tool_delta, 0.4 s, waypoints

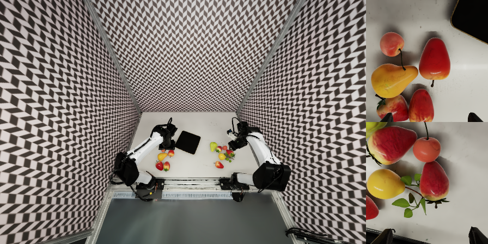R 387 735 342, 2 100 6, 93 -4 38, 66. L -120 738 337, 0 100 7, 100 0 -1, 67. Camera 882, -1 78 63, 100 1 0

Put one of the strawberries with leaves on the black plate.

R495511524505493492499 L502515523500492495499
